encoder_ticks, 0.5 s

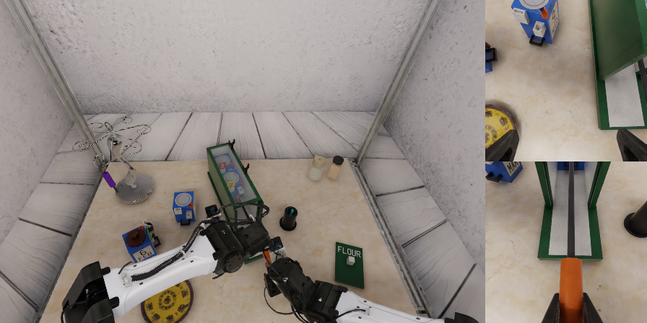R joints 53 65 28 -9 24 23, 234 -108 97, 71 27 -65, 34 -94 -1, 20. L joints -59 102 87 -66 -37 -76, 273 47 163, 58 20 -79, 33 -94 1, 94. Camera -75 5 863, 69 -4 -72, -4 -100 2
2653,2784,2369,1945,2324,2311,20,1375,3210,3039,1299,1628,1187,94

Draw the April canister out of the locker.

2619,2844,2391,1999,2299,2279,0,1375,3210,3039,1299,1628,1187,94
